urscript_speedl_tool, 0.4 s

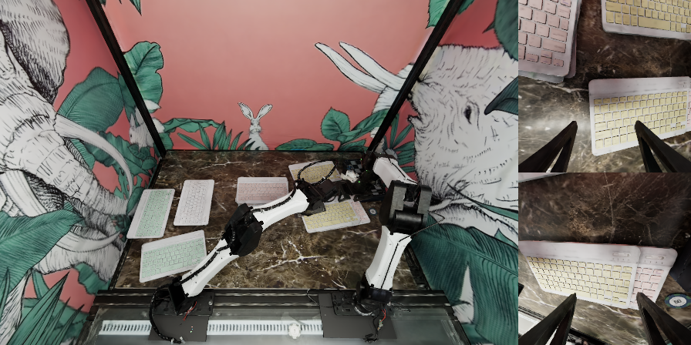R 400 798 518, -23 97 -3, 95 23 19, 80. L 214 802 473, 14 91 40, 96 -22 17, 78. Camera 869, 1 77 64, 100 -1 0

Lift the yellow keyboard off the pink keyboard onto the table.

speedl(in_tool([-0.011, 0.021, 0.012, 0.00, 0.00, -0.03]), a=5) # right
rq_move(31) # right
speedl(in_tool([-0.019, 0.014, 0.016, 0.01, 0.04, -0.01]), a=5) # left
rq_move(37) # left
